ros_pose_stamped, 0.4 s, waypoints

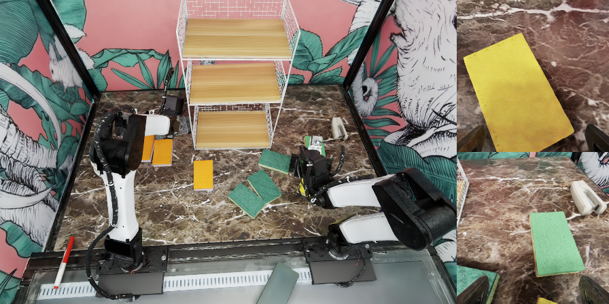R 298 -277 70, 85 -24 -48, -24 -97 5, 86. L 496 214 27, 61 13 -78, 20 -98 -1, 92. Camera -190 38 838, 57 -4 -82, -6 -100 0
right_pose: {position: {x: 0.2982, y: -0.2765, z: 0.0703}, orientation: {x: 0.854, y: -0.090, z: 0.505, w: 0.085}}
right_gripper: {position: 0.0855}
left_pose: {position: {x: 0.4962, y: 0.2144, z: 0.0273}, orientation: {x: -0.939, y: -0.093, z: -0.329, w: 0.038}}
left_gripper: {position: 0.0919}

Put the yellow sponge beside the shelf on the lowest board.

right_pose: {position: {x: 0.2982, y: -0.2765, z: 0.0704}, orientation: {x: 0.854, y: -0.090, z: 0.505, w: 0.085}}
right_gripper: {position: 0.0852}
left_pose: {position: {x: 0.4992, y: 0.2166, z: 0.0179}, orientation: {x: -0.941, y: -0.098, z: -0.323, w: 0.032}}
left_gripper: {position: 0.0926}
